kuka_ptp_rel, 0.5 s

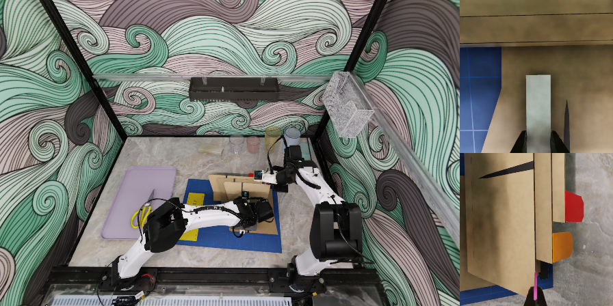R joints 2 91 65 -44 -23 -84, 346 -228 126, 32 40 -86, 95 -6 32, 1. L joints -68 131 102 -53 -18 -64, 215 -117 28, 35 -1 -94, -8 -100 -1, 18. Camera -127 -68 887, 65 1 -76, 1 -100 0

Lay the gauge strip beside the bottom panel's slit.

R: GRIP(0.0)
L: PTP_REL {A1 -0.06, A2 0.03, A3 -0.16, A4 0.24, A5 -0.27, A6 -0.11}
L: GRIP(12.2)
